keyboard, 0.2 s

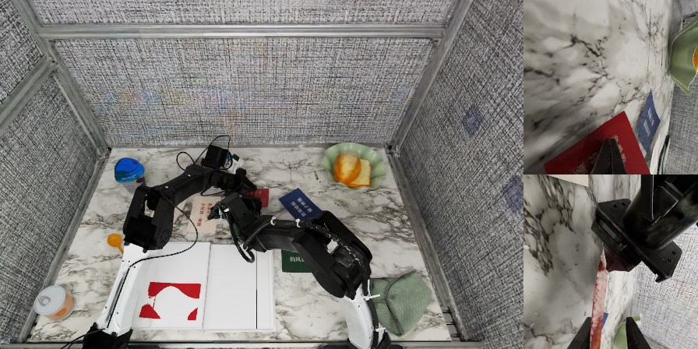R -35 808 552, 5 52 85, 2 -86 52, 31. L -34 866 654, 79 59 18, 61 -80 -3, 0. Camera 888, 0 77 64, 100 0 0

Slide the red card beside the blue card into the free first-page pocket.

R> x1
